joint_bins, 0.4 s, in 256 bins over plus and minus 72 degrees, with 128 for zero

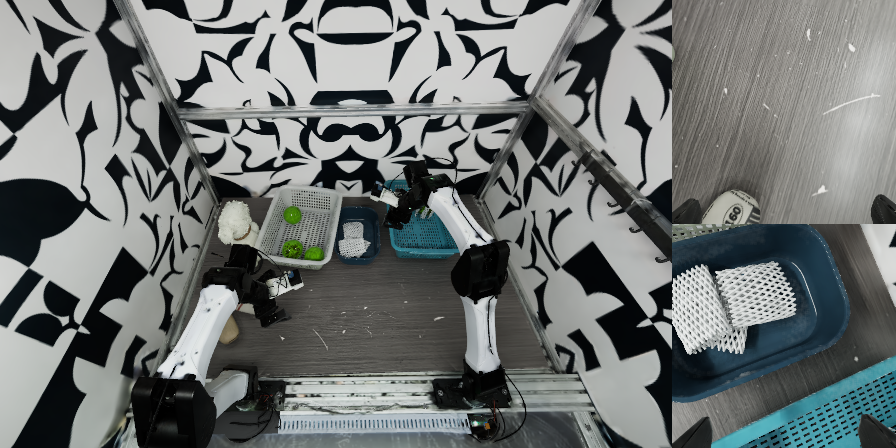R joints 15 129 130 -65 -17 -51, 506 -121 176, 33 39 -86, 91 -39 17, 86. L joints -3 66 53 -62 27 64, 209 213 144, 17 -47 -87, -94 -33 0, 91. Camera -127 63 907, 63 0 -78, -1 -100 0

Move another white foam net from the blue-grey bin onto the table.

134 137 136 120 123 107 242 128 128 128 128 128 128 255
